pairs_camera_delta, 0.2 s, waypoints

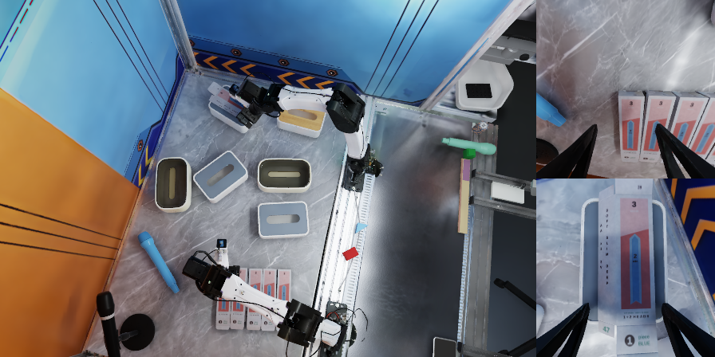R -77 -259 1346, -38 -2 92, 55 -80 22, 93. L -155 320 1164, -6 18 98, 100 5 5, 76. Camera 1299, 0 -29 -96

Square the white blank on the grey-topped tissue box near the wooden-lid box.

R: position x=-2 y=-1 z=-2 rotation rx=+0.2 ry=-0.4 rz=-0.2 grip=+1 | L: position x=+6 y=-7 z=-32 rotation rx=-0.3 ry=+0.8 rz=-0.2 grip=+1
